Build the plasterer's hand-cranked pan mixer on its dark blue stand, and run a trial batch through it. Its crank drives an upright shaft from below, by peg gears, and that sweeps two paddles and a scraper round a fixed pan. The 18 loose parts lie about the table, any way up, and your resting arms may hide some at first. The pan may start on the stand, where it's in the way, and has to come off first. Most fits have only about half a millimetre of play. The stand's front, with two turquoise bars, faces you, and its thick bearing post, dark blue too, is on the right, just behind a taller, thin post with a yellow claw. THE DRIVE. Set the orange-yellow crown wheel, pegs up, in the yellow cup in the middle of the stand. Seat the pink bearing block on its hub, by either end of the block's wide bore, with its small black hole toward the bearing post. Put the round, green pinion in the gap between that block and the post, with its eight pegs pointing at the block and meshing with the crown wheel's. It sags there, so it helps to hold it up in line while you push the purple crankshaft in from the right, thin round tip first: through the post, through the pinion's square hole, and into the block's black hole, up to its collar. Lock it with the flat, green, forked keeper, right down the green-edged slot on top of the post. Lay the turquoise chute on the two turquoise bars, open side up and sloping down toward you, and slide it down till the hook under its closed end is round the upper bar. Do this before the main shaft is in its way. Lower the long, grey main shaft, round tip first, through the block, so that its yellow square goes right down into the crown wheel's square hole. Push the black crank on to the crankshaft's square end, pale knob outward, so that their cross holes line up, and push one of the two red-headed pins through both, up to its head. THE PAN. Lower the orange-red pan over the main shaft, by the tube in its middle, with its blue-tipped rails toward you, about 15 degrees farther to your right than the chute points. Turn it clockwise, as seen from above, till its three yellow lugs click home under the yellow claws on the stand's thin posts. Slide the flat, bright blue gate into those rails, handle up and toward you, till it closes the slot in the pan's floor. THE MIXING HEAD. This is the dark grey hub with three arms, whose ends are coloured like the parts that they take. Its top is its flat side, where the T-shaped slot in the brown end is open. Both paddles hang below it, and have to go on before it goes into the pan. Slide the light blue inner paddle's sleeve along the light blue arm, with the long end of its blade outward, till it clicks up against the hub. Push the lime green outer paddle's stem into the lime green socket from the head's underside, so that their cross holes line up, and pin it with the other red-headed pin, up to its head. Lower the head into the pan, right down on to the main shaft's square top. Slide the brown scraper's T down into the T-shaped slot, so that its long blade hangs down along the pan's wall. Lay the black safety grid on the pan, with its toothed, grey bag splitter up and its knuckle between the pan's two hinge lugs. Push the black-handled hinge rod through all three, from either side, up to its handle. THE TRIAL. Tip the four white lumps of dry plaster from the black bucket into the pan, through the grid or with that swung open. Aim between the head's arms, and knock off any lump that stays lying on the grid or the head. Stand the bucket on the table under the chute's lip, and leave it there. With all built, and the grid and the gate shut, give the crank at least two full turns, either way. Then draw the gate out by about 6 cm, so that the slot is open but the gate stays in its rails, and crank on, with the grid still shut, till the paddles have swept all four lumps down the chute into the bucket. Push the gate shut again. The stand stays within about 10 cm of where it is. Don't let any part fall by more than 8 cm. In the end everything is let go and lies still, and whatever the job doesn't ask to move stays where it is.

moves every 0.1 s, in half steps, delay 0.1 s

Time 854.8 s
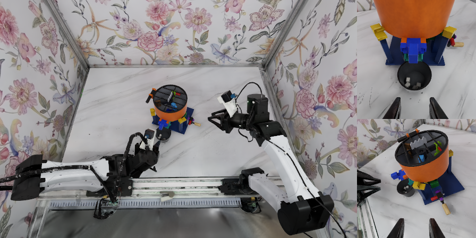C560 R536670352422546542558530576029 L477698340532546583593500464034

R496484503510496503500 L498484502
R498486502510496503500 L500482502
R498488502508498503500 L500484502
R498492502506498501500 L500488502
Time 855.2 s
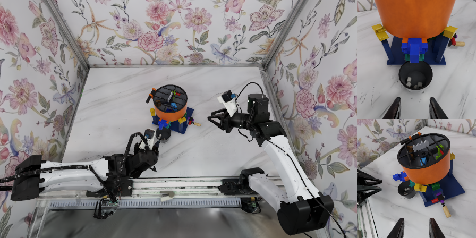C560 R536669352420544542556529577029 L477697340532546583593501464034

R498496500 L498496500
hold
hold
hold
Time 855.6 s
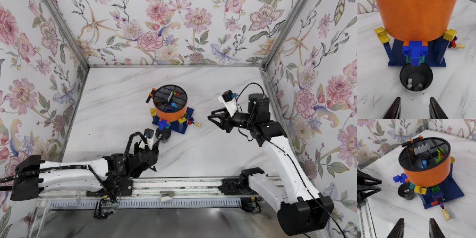C560 R536668352420542542556527579029 L477696340531546583594501465034

hold
hold
hold
hold
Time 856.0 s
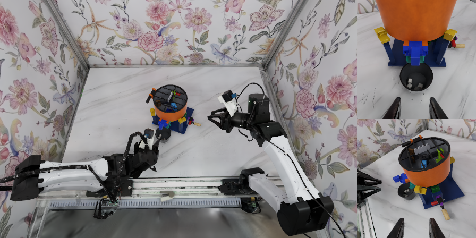C560 R536668352420542542556527579029 L477696340531546583594501465034

hold
hold
hold
hold
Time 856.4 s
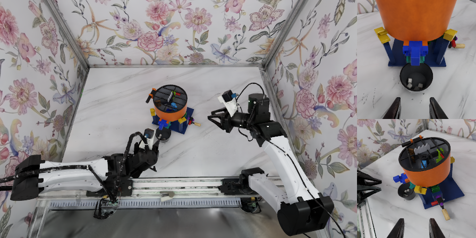C560 R536668352420542542556527579029 L477696340531546583594501465034

hold
hold
hold
